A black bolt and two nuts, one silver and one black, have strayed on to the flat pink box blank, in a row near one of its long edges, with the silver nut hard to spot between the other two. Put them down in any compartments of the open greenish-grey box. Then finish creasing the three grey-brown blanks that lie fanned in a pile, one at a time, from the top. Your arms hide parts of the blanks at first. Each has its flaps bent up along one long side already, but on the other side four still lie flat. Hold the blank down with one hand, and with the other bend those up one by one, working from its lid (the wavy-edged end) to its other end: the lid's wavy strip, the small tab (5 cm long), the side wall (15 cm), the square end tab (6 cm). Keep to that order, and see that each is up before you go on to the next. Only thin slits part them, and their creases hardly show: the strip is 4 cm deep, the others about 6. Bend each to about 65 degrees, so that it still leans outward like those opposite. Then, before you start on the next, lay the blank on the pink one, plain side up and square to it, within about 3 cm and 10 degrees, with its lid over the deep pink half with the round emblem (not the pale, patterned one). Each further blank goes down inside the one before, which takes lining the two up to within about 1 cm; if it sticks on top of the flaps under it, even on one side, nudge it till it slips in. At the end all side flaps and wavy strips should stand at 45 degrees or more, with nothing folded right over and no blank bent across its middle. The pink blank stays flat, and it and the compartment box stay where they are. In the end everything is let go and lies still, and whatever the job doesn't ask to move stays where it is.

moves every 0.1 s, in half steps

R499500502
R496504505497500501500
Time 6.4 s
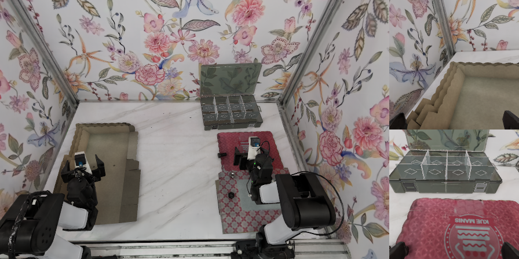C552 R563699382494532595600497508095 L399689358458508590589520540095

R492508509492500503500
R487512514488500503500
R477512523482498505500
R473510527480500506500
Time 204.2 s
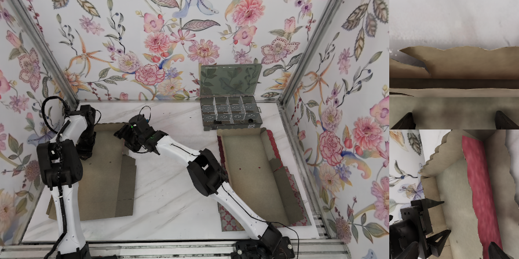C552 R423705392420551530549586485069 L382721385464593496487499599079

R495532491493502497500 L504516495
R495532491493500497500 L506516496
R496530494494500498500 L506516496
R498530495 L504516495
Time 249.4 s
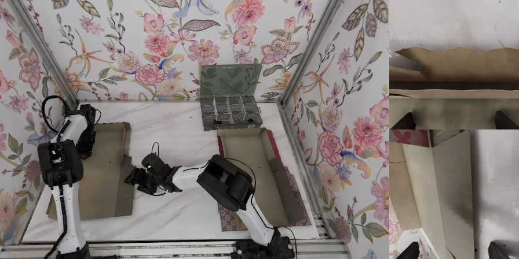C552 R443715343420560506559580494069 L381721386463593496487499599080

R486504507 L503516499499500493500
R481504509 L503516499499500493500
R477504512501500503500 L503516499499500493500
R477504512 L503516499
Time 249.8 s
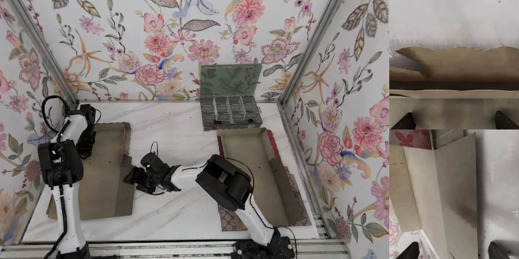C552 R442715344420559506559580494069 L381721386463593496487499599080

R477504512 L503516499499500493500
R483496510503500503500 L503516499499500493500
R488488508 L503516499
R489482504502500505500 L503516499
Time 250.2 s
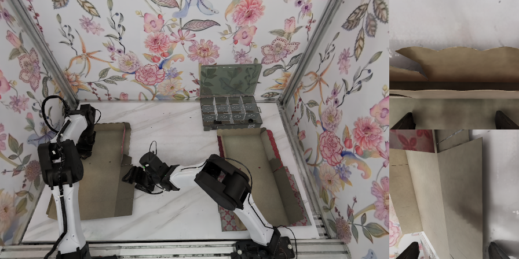C552 R440715345419559507559581495069 L381721386463593496487499599080

R489476504504500506500 L503516499
R489472504504500506500 L503516499
R488468502503498508500 L503516499
R488462502505498509500 L503516499
R487458501505498509500 L503516499
R487458501505498509500 L503516499
R487458501505498509500 L503516499
R487458501505498509500 L503516499
R487458501505498509500 L503516499
R488460502505498509500 L503516497
R488468502504498506500 L503516497
R491480500504498506500 L503516497
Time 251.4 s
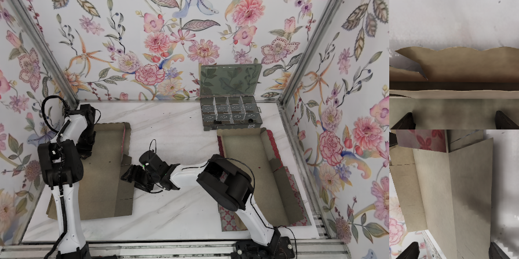C552 R440712345418557507557582495069 L381721386463593496487499599080

R491486500 L503516497
R491488500502500505500 L503516497
R492488503 L503516497
R492488503 L503516497
R492488503 L503516497
R492490503 L503516497
R494490504 L503516497
R494490504 L503516497
R494492504 L503516497
R494492504 L503516497
R497492503 L503516497
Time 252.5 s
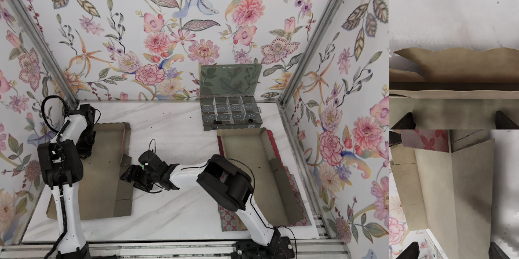C552 R439711345418557507557582496069 L380721386463593496488499599080

R497494503 L503516497
R498494504 L504516495
R498496504 L506516496498498495500
L506516496498498495500
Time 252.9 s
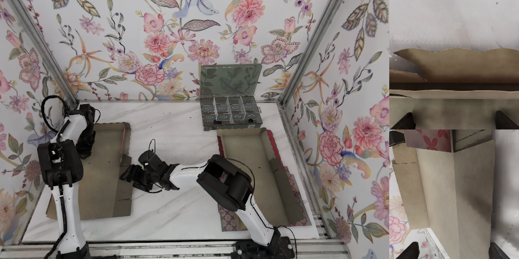C552 R439710345417556507556583496069 L380721386463593496488499599080

L506516496498498495500
L506516496498498495500
L506516496498498495500
R490498498502498501500 L506516496498498495500
R481498494 L506516496498498495500
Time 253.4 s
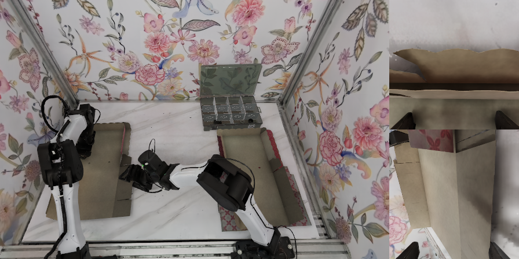C552 R438709345417555507555584496069 L380721386462593497488499599080

R474494491503496503500 L507516494499498493500
R475496487504496502500 L509518493497498492500
R480506485503496499500 L510518491497498492500
R486514483502496496500 L513518490496498489500
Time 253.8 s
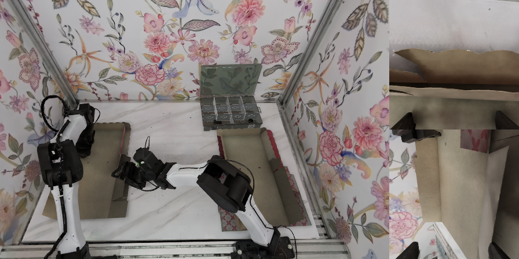C552 R432701344412548507548588502069 L379721387461592498489497599080

R491522481499496493500 L514518489496498489500
R496536479496496489500 L514518489495498491500
R501546478495496487500 L514518489495498491500
R501548478494496484500 L514518489495498491500
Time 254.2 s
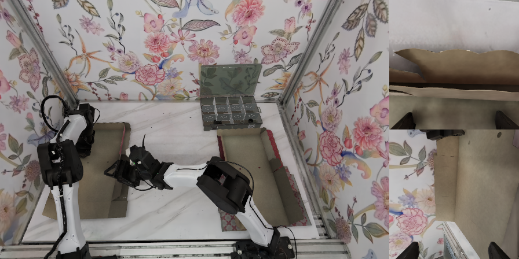C552 R428695343409541507542591506069 L379721387461592498488497599080

R508556482493498482500 L514518489495498491500
R513566484492498479500 L514518489495498491500
R519576486491500476500 L514518489495498491500
R522578490489500476500 L514518489495498491500
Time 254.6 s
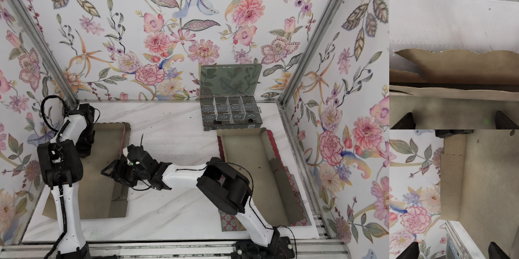C552 R426692342408539507540591507069 L379721387461592498488497599080

R522578490489500476500 L514518489495498491500
R522578490489500476500 L514518489495498491500
R520578489491500476500 L514518489495498491500
R520574489490500478500 L514518489495498491500
R517564490491500481500 L514518489495498491500
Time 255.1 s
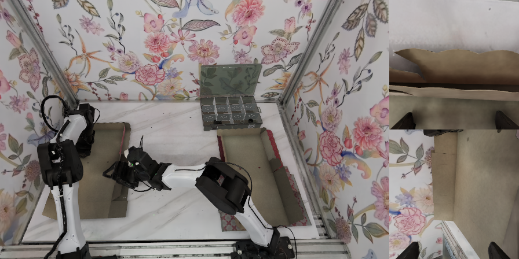C552 R427697342411544506545589505069 L379721387461592498488497599080

R515546491493498486500 L514518489495498491500
R511526494497498492500 L514518489495498491500
R506510496 L514518489495498491500
R501504498 L514518489495498491500
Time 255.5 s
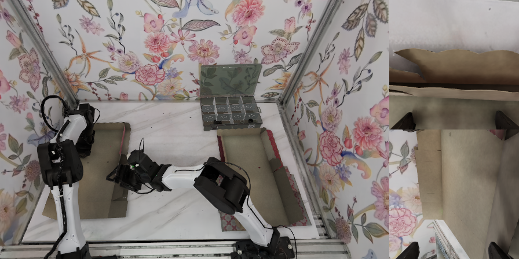C552 R429702341413549505549587503069 L379721387461592498488497599080

R500498500 L514518489495498491500
R498496499 L514518489495498491500
L514518489495498491500
L514518489495498491500
L514518489495498491500
L514518489495498491500
L514518489495498491500
L514518489495498491500
L514518489495498491500
R503484503501502503500 L507516494495498491500
R506472502502502505500 L501516498495498491500
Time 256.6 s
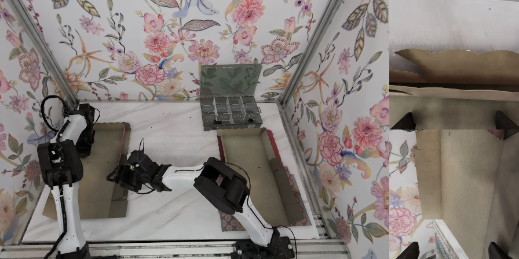C552 R429703341413550505550587503069 L379721387462592498488498599080

R513462506502502505500 L503516499495498491500
R518448508503504508500 L502516494497498492500
R529440513503506508500 L502516494499498493500
R539434517505506509500 L502516494499498493500
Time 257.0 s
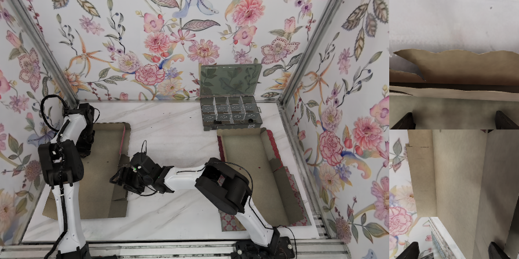C552 R433704339414552504552586502069 L379721387463593496488499599080

R545436526505510509500 L504516495499498493500
R548442530503510508500 L504516495499498493500
R538462527501512507500 L504516495499498493500
R526478525500512509500 L502516494499498493500
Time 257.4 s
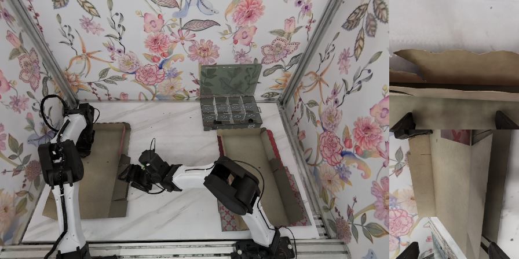C552 R440703342415553507553585499069 L379721387463593497488499599080

R513492521498514510500 L502514494498498495500
R504498521495514511500 L504514495498498495500
R499490523497514512500 L502514494498498495500
R496500524498514510500 L502514494498498495500
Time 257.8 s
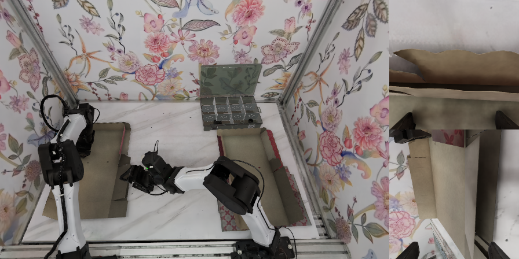C552 R441704342414550509550587497069 L379721387463593497488499599080

R497514523495514507500 L502514494498498495500
R498522521494512504500 L504516495498498495500
R499516517494512504500 L502514494498498495500
R497508516496510505500 L502516494498498495500
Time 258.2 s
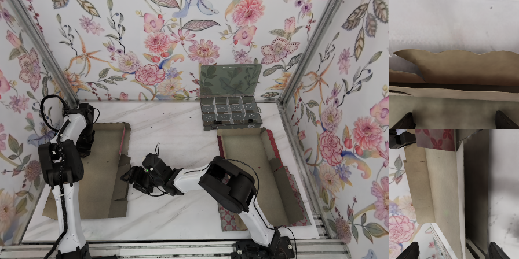C552 R440708343414550511549587494069 L379721387463593497488499599080

R493502517498508504500 L502514494498498495500
R487504516498506504500 L504514495498498495500
R485504515498506504500 L504514495498498495500
R482496516500506504500 L502516494498498495500
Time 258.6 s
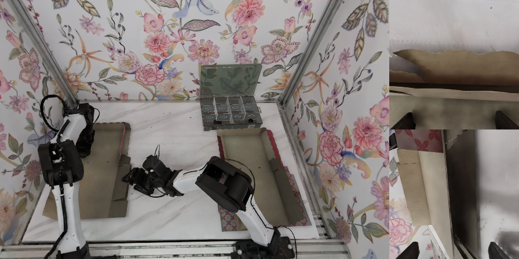C552 R441713343415551511551586492069 L379721387463593497488499599080

R484482517501506507500 L504514495498498495500
R483472519503506508500 L502514494498498495500
R486470518503506508500 L502516494498498495500
R486472518501506507500 L504516495498498495500
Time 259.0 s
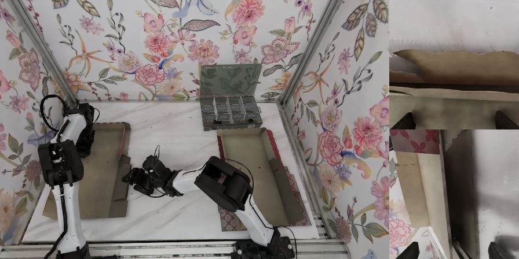C552 R440713344415551511550586492069 L379721387463593497488499599080

R487474516501506507500 L502514494498498495500
R489478515501504507500 L502516494498498495500
R494488508 L504514495498498495500
R498496504 L504516495498498495500
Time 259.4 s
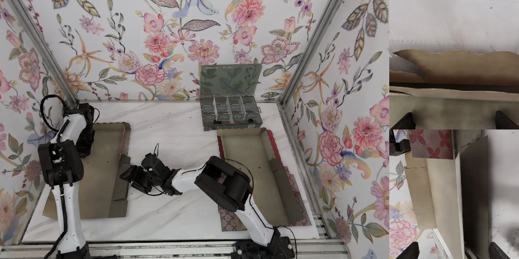C552 R438710345413548513547588492069 L379721387463593497488499599080

L502516494498500495500
L502516494498500495500
L504514495498498495500
L502516494498498495500
L502514494498498495500
R490498502 L504516495498500495500
R481494503501500503500 L504516495498500495500
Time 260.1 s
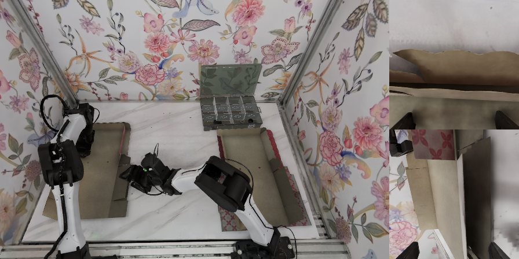C552 R437709346413547514546588492069 L379721387463593497488499599080

R472494503503498503500 L504516495498498495500
R472498503 L502516494498500495500
R475498498501498503500 L502514494498500495500
R476494494503496503500 L504516495498500495500
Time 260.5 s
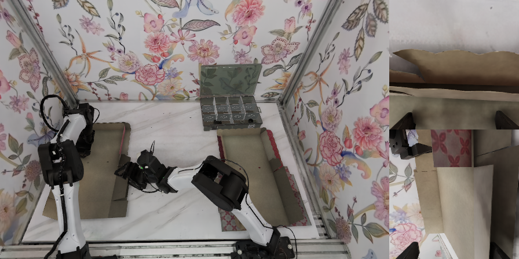C552 R433707348411544514544590494069 L379721387463593497488499599080

R482490490 L504516495498498495500
R482484492503496503500 L504516495498500495500
R481478489502496505500 L504514495498500495500
R479480489502496505500 L502516494498500495500
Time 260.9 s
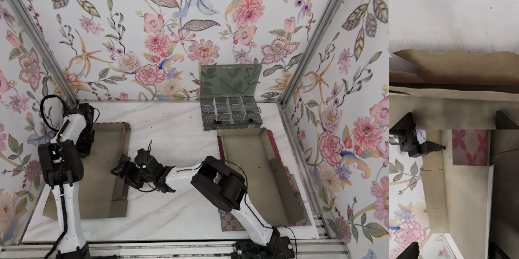C552 R430704348410541514541591496069 L379721387463593497488499599080

R477482488503496503500 L502514494498498495500
R475484487503496503500 L504514495498500495500
R481492488 L502516494498500495500
R491502490 L502514494498498495500
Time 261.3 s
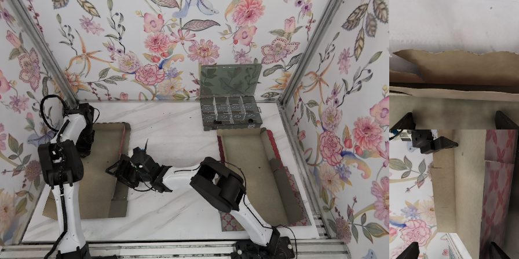C552 R426700347408538514538593498069 L379721387463593497488499599080

R499510493 L504516495498500495500
R501512494 L504514495498500495500
R501512494 L502514494498500495500
R501512494 L502516494498500495500
R501512494 L504516495498500495500
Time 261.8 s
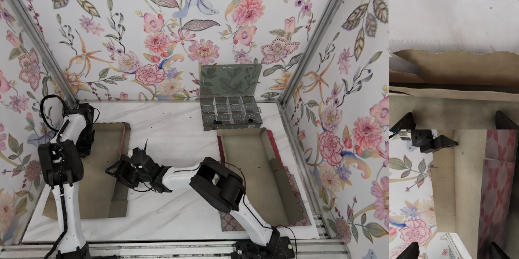C552 R426700346408538513538592498069 L379721387463593497488499599080

R502508496 L504516495498500495500
R502506496 L504516495498500495500
R503504499 L504516495498500495500
R503504499 L504516495498500495500
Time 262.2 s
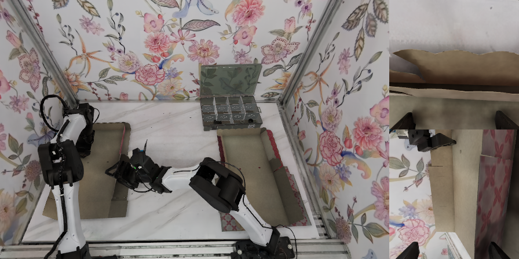C552 R426701346409539513539592498069 L379721387463593497488499599080

L504514495498500495500
L502514494498500495500
L502514494498500495500
R521502487499504497500 L504516495498500495500
R541502476497508492500 L504516495498500495500
R559502460494508489500 L504514495498500495500
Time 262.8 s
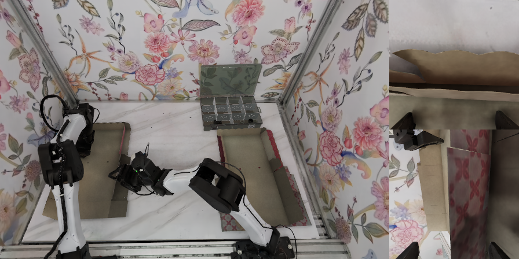C552 R430707343412545514544589495069 L379721387463593497488499599080

R561474455494506493500 L504514495498500495500
R557448455496506498500 L502516494498500495500
R557448455498506499500 L504516495498500495500
R558460456497508497500 L504516495498500495500
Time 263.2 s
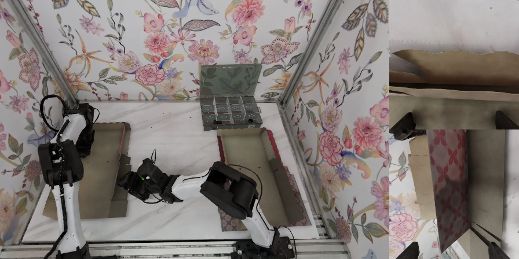C552 R439705335414549514549587493069 L379721387463593497488499599080

R562470457496508494500 L502516494498500495500
R549484458497510492500 L502516494498500495500
R537494459499510493500 L504516495498500495500
R519510456499510493500 L504516495498500495500
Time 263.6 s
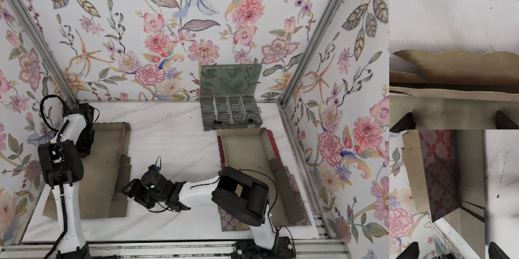C552 R445704329417553515552585491069 L379721387463593497488499599080

R511526455500508491500 L504516495498500495500
R505528454499506493500 L504516495498500495500
R501530457499504493500 L504514495498500495500
R504532467497502492500 L504514495498500495500
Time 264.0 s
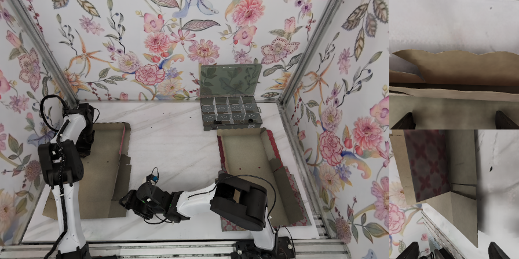C552 R445707320419556515556583491069 L379721387463593497488499599080

R504536476497500492500 L502516494498500495500
R503534484496500494500 L502516494498500495500
R502530486496500494500 L504514495498500495500
R501522487 L504516495498500495500
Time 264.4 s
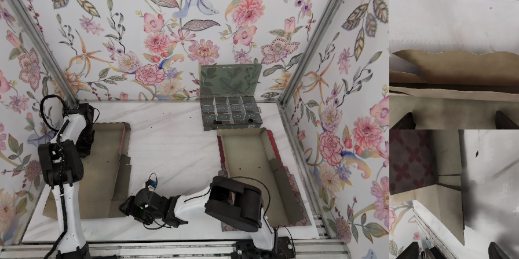C552 R445713315421560513560580491069 L379721387463593497488499599080

R495512491498500499500 L504514495498500495500
R489506495498500499500 L504516495498500495500
R484502497 L504516495498500495500
R481498498497500501500 L504514495498500495500
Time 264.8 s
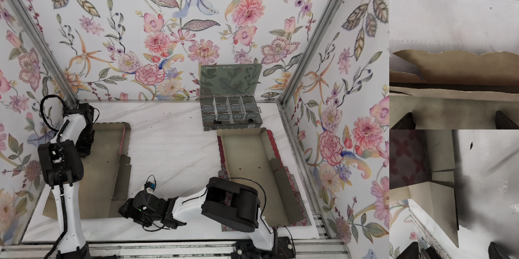C552 R443715314422561512561579492069 L379721388463593497488499599080

R485492500498498504500 L504516495498500495500
R489492500 L504516495498500495500
R494494499 L504514495498500495500
R494494498 L505516493498500495500
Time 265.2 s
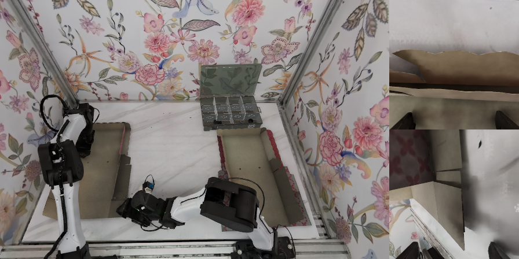C552 R442714314421561512560580492069 L379721388463593497488499599080

R494496498 L502516494498500495500
R496496498 L504516495498500495500
R496496498 L505516493498500495500
R496496498 L504514495498500495500
R496496498 L504516495498500495500
R496496498 L505516493498500495500
L505516493498500495500
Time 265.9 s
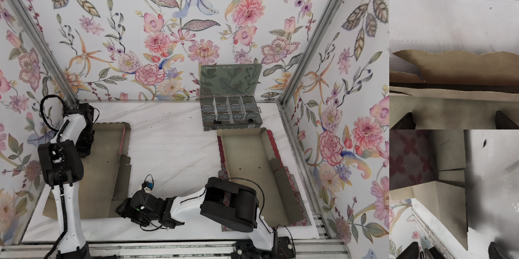C552 R441714314421560512559580492069 L379721388463593497488499599080

L504516495498500495500
L504516495498500495500
L505516493498500495500
L505516493498500495500
R490500502501500503500 L503516497498500495500
R481500503 L503516499498500495500
R472498503 L503516499498500495500
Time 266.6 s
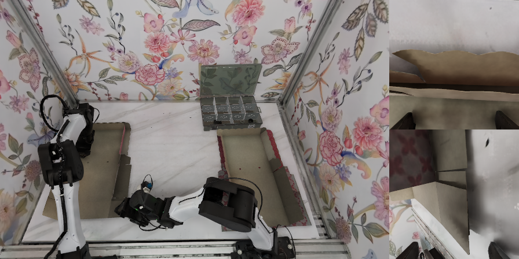C552 R440714314421560512559580491069 L379721388463593497488499599080

R466492503502500505500 L503516499498500495500
R476484500501500507500 L503516499498500495500
R488480497501498507500 L503516499498500495500
R498480495 L503516499498500495500
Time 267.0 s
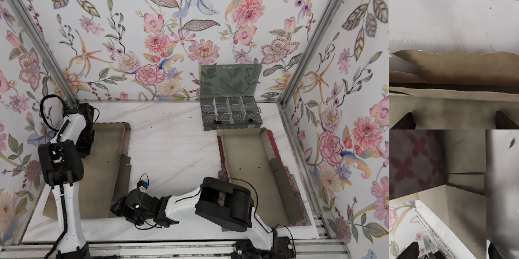C552 R436713315420558512558581492069 L379721388463593497488499599080

R497476497502498505500 L503516499
R496470498503500508500 L503516499
R496464498503500508500 L503516499
R496458498502500510500 L503516499
R494458498502498510500 L503516499
R494458498502498510500 L503516499
R494458498502500510500 L503516499
R496458498502500510500 L503516499
R496458498502500510500 L503516499
R496464498503498508500 L503516499
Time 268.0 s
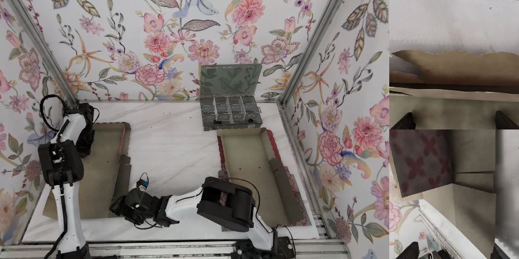C552 R436710315418556512556583492069 L379721388463593497488499599080

R497476497502500505500 L503516499
R499494497 L503516499
R501504498 L503516499
R502504501 L503516499
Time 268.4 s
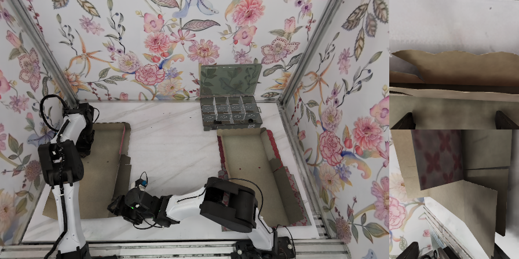C552 R435708314417555512554584493069 L379721388463593497488499599080

R501504503 L503516499
R501504503 L503516499
R501504503 L503516499
R501504503 L503516499
R501504503 L503516499
R503504503 L503516499
R504506502 L503516499
R497494503501500503500 L503516499
R492482503502500505500 L503516499
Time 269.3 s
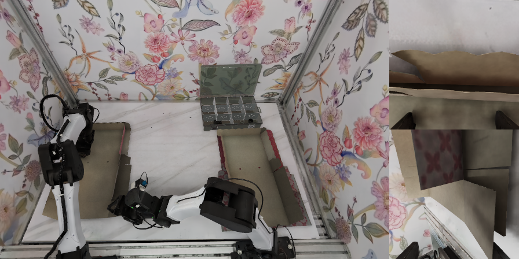C552 R435707314417554512554584493069 L379721388463593497488499599080

R485470504503500508500 L503516499
R478460506502500510500 L503516499
R469454511503500512500 L503516499
R461448516504500515500 L503516499
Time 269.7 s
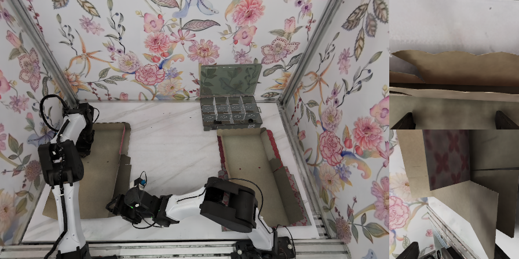C552 R434705315416552512552585493069 L379721388463593497488499599080

R461454516503500512500 L503516499
R467468512502500510500 L503516499
R472482510502500505500 L503516499
R476494509 L503516499
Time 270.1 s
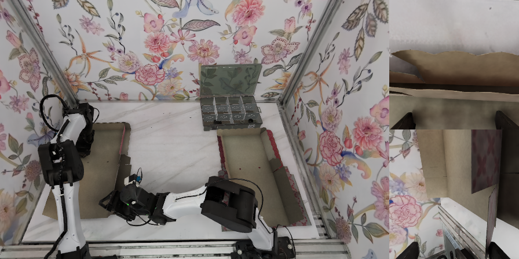C552 R430698316413547513546588495069 L379721388463593497488499599080

R479500508501500503500 L503516499
R483508508 L503516497
R489516506 L503516499
R489514506 L503516499
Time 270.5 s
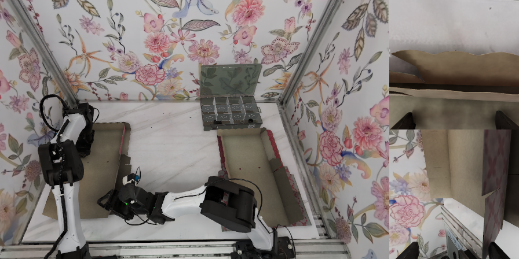C552 R428698316412546513546589495069 L379721388463593497488499599080

R489512506 L503516499
R489510506 L503516497
R491510505 L503516497
R496506505 L503516497
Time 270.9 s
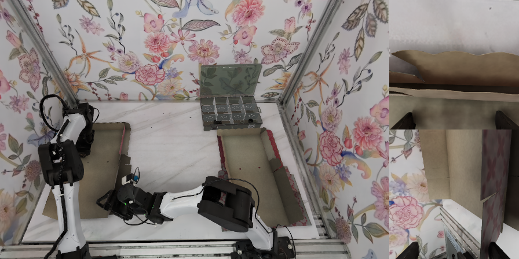C552 R427699316412546513546589495069 L379721388463593497488499599080

L503516497
L503516497
L503516497
L503516497
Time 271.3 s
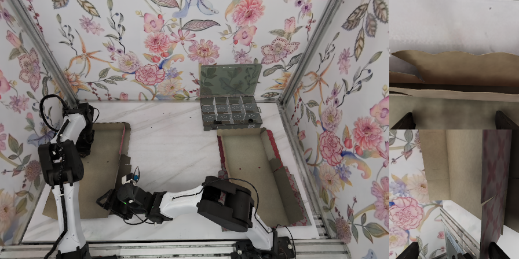C552 R427699317412546513546589495069 L379721388463593497488499599080

L503516497
L503516497
R511476505501500498495 L511478496498500495495
R520452513500500500495 L518442495498500495495
R526436525502500496494 L524416491500504496494
R530416532504502495494 L525390483503508497494
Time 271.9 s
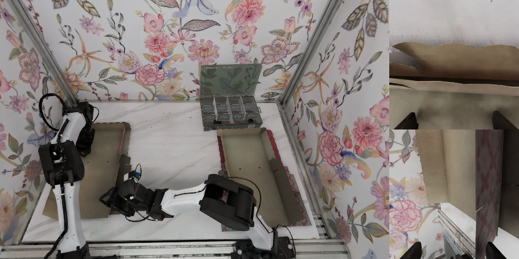C552 R429697320414549514548587494063 L381721387467594495487501599073

R522424544511504485494 L518390477511522500494
R517448551515506471494 L516384483521536502494
R518482558518508460494 L512380492533546505494
R527510564520510450494 L504384515543552508494
